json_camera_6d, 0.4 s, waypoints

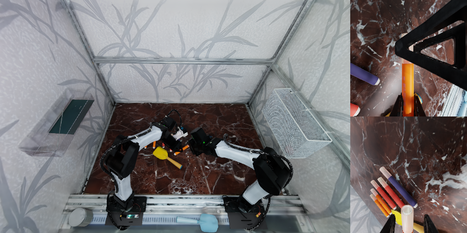R 94 181 892, -36 16 92, 44 90 1, 38. L 32 203 868, 58 61 54, 53 22 -82, 14. Camera 884, 1 -63 -78
{"right": {"position": [0.094, 0.181, 0.892], "rotation": [0.821, -0.412, 0.396, 0.444, 0.896, 0.014], "gripper": 0.038}, "left": {"position": [0.032, 0.203, 0.868], "rotation": [0.618, -0.763, 0.190, 0.528, 0.224, -0.819], "gripper": 0.014}}

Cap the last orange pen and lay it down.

{"right": {"position": [0.113, 0.175, 0.869], "rotation": [0.815, -0.425, 0.393, 0.459, 0.888, 0.008], "gripper": 0.038}, "left": {"position": [0.031, 0.195, 0.887], "rotation": [0.505, -0.821, 0.265, 0.696, 0.206, -0.688], "gripper": 0.000}}
